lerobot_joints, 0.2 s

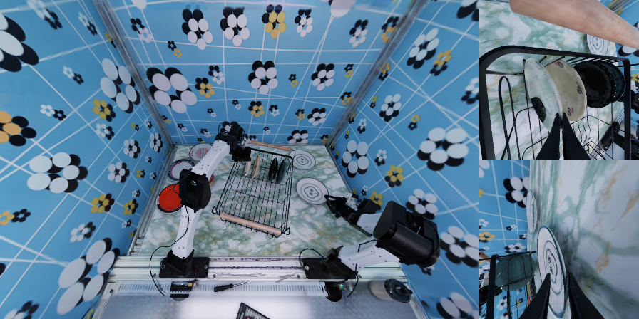R joints -41 94 23 23 -49 40, 306 -404 35, 82 28 -50, -41 -31 -86, 23. L joints -23 133 130 -59 25 -15, 480 21 160, 20 -55 -81, -31 -82 48, 5. Camera -47 67 798, 64 1 -77, 1 -100 0
{"right_j1.pos": -41.1, "right_j2.pos": 94.2, "right_j3.pos": 22.6, "right_j4.pos": 23.2, "right_j5.pos": -49.2, "right_j6.pos": 40.0, "right_grip.pos": 24, "left_j1.pos": -23.4, "left_j2.pos": 133.5, "left_j3.pos": 129.5, "left_j4.pos": -58.5, "left_j5.pos": 25.3, "left_j6.pos": -14.9, "left_grip.pos": 5}

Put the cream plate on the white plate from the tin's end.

{"right_j1.pos": -49.4, "right_j2.pos": 88.8, "right_j3.pos": 22.8, "right_j4.pos": 3.0, "right_j5.pos": -53.7, "right_j6.pos": 25.6, "right_grip.pos": 26, "left_j1.pos": -23.7, "left_j2.pos": 134.1, "left_j3.pos": 129.5, "left_j4.pos": -57.9, "left_j5.pos": 25.0, "left_j6.pos": -14.4, "left_grip.pos": 0}
